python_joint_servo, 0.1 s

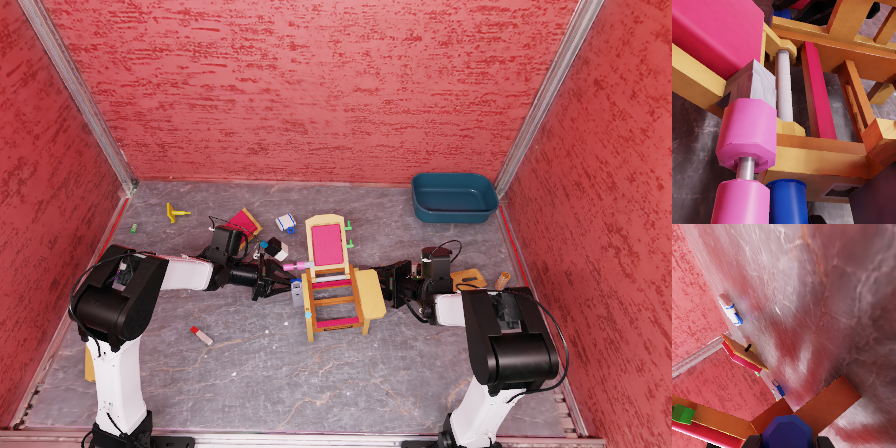R joints 5 101 38 25 -41 89, 384 -163 59, 54 69 -47, -60 -8 -80, 21. L joints -17 118 61 8 62 31, 361 39 54, 3 -93 -37, -96 -13 24, 18. Camera -117 -55 872, 63 -1 -78, 1 -100 2
right.servo_j([0.086, 1.763, 0.671, 0.437, -0.714, 1.557])
right.gripper.move(0.021)
left.servo_j([-0.289, 2.060, 1.056, 0.131, 1.074, 0.548])
left.gripper.move(0.018)

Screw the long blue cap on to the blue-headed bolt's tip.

right.servo_j([0.086, 1.757, 0.864, -0.039, -0.710, 1.541])
right.gripper.move(0.016)
left.servo_j([-0.293, 2.063, 1.056, 0.125, 1.088, 0.561])
left.gripper.move(0.011)
